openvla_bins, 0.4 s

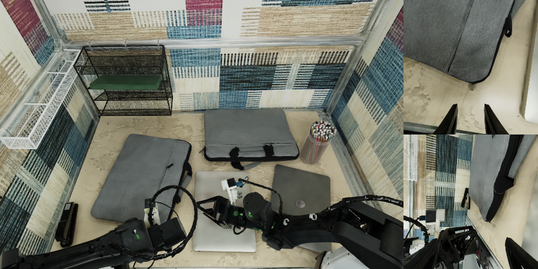R 6 238 777, -91 -7 40, 30 55 78, 78. L -142 318 775, -4 21 98, 99 -13 7, 34. Camera 876, -3 -64 -77

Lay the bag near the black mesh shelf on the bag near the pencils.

128 128 128 128 128 128 216 131 144 144 130 131 133 77
